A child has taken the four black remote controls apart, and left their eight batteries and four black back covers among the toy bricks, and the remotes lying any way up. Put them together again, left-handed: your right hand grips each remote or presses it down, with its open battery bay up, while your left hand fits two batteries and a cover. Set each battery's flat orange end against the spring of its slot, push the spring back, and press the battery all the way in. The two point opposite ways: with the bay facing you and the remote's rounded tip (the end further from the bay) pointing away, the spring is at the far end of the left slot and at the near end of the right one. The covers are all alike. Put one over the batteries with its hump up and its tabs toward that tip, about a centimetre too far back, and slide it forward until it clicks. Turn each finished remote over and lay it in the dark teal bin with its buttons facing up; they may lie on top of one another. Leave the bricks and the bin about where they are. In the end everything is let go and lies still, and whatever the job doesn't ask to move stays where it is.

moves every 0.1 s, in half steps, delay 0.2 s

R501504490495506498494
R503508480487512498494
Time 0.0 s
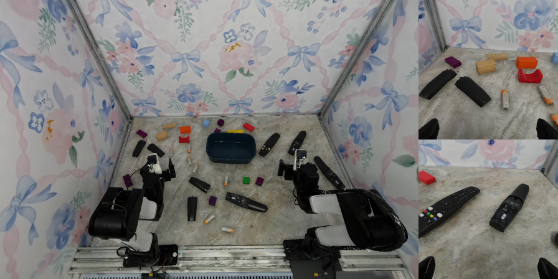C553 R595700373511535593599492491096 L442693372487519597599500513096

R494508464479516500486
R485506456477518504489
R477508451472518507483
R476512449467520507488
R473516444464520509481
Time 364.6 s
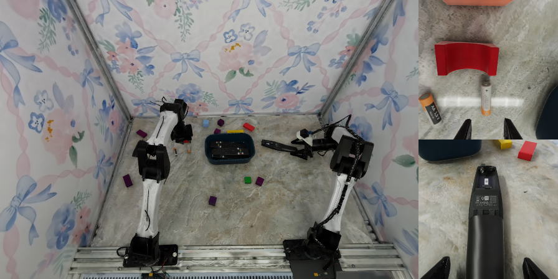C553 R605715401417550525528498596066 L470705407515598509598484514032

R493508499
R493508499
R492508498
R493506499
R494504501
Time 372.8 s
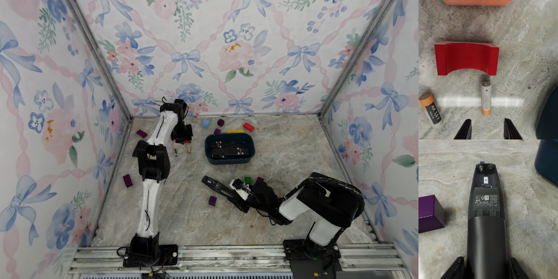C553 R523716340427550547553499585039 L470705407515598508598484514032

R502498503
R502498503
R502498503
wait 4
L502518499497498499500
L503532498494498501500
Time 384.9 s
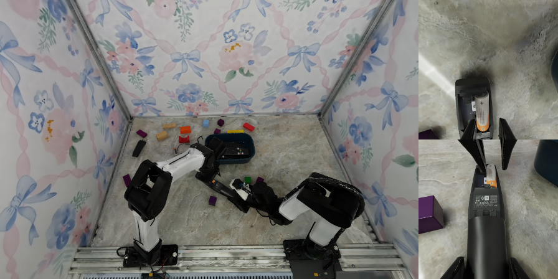C553 R523716340427550547554499584039 L500709359508599510553487584023

L494488494490498508486
L492490493496498505492
L496488497
L497488499
L497488499
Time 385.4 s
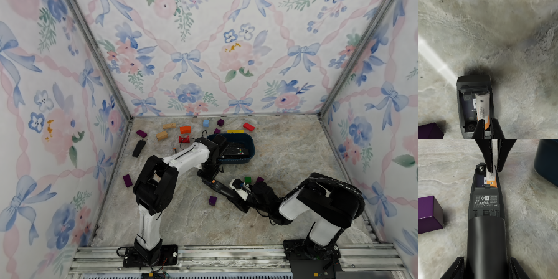C553 R523716340427550547554499584039 L500709359504600504553495584007

L498488501
L498488501
L500488504
L501490506
L501492506
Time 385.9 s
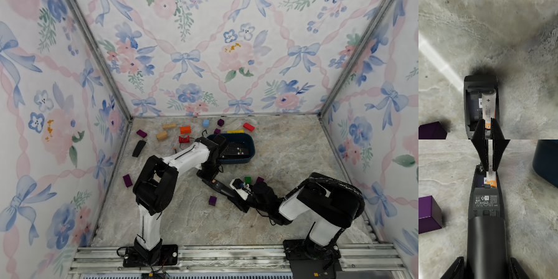C553 R523716341427550548554499584039 L500708358503600503553496584006

L500496504
L499498503
hold
hold
L498508501
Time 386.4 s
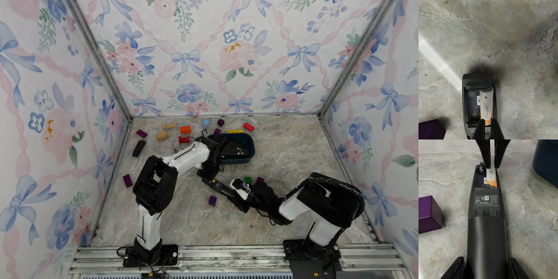C553 R523716341427550548554499584039 L500708359503600503553496585006

L496516500
L496518500
L495522496
L495522496499500503500
L495524496
L495526496497500504500
L494530494
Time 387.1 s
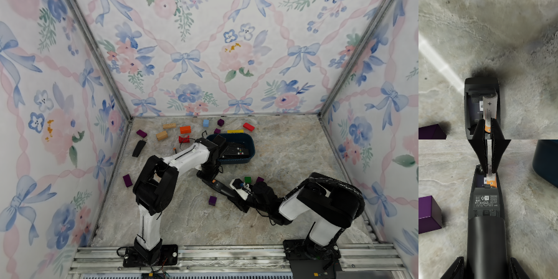C553 R523716341427550548554499584039 L499710358503600503553496585006

L494530494495500503500
L494528494495500503500
L497524495
L497522495
L497520495
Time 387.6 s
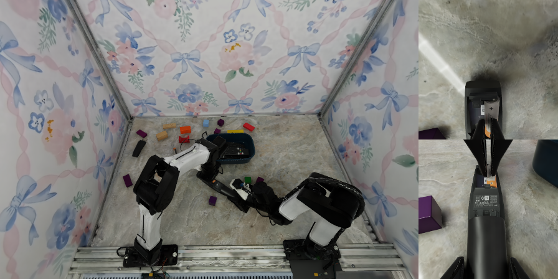C553 R523716341427550548554499584039 L499711358502600503553497585006

L497520495
L497520495
L497520495
L497518495
L497518495
L497518495
L497518495
L497518495
L497518495
L497518495
L497518495
L494504497
L489490497496500505500
L469472517500512509500
L445454537504524511505
L425452555508534514510
L420454565511540512508
L433464553510540513500
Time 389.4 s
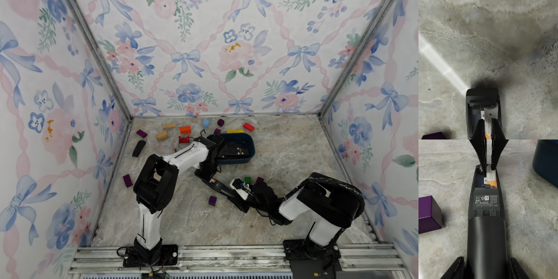C553 R523716341427550548554499584039 L495710361500600503556498583010

L437468551509544511506
L439468555510548510506
L444472552510544510500
L438472557510544510506
L439472564512548509506
